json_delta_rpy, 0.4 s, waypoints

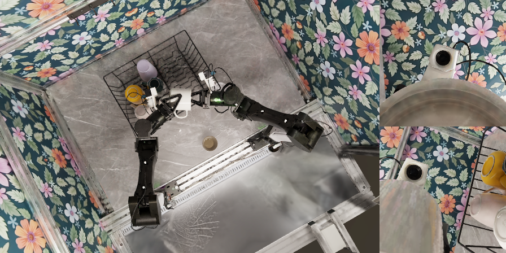R 324 -32 242, 52 85 -6, 27 -23 -93, 6. L 331 6 278, 24 -97 -2, 2 -1 100, 83. Camera 170 44 1216, 5 -2 -100, -48 -87 0

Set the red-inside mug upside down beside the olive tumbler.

{"right": {"position": {"x": -2.1, "y": 1.6, "z": 2.0}, "rotation": {"roll": 0.2, "pitch": -0.5, "yaw": 0.9}, "grip": 0.44}, "left": {"position": {"x": 1.4, "y": -1.7, "z": -0.4}, "rotation": {"roll": 0.0, "pitch": 0.3, "yaw": 0.2}, "grip": 0.43}}
